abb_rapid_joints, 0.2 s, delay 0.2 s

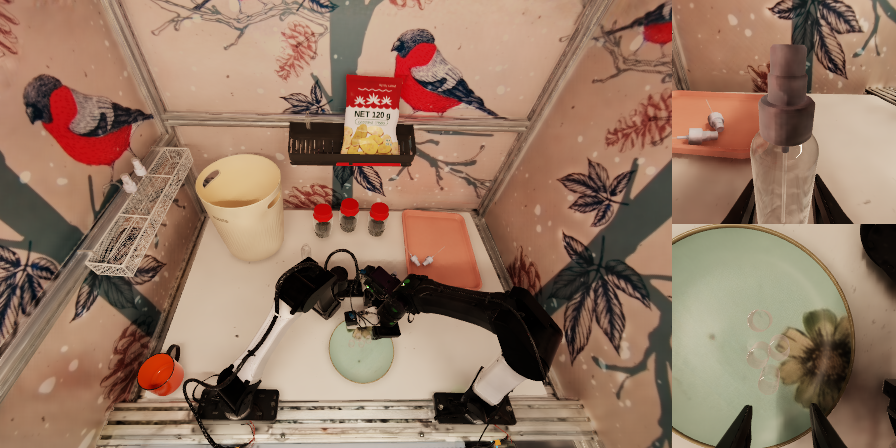R joints 47 94 56 -42 -12 -49, 186 -52 62, -4 27 -96, 99 13 -1, 39. L joints -37 148 66 85 50 -1, 335 -117 49, 5 -100 2, -100 -5 -1, 34. Camera -153 78 916, 66 -1 -75, 1 -100 3
T_ROB_R: MoveAbsJ [47.1,94.2,56.3,-41.5,-11.8,-48.8], vmax, fine, tool0;
T_ROB_R: g_MoveTo 39.2;
T_ROB_L: MoveAbsJ [-37.3,147.7,66.2,84.9,49.5,-1.3], vmax, fine, tool0;
T_ROB_L: g_MoveTo 34.4;

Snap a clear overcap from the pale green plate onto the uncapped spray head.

T_ROB_R: MoveAbsJ [48.5,94.0,54.1,-38.5,-13.7,-49.8], vmax, fine, tool0;
T_ROB_R: g_MoveTo 40.0;
T_ROB_L: MoveAbsJ [-37.4,147.4,65.6,84.0,48.6,-1.0], vmax, fine, tool0;
T_ROB_L: g_MoveTo 13.6;
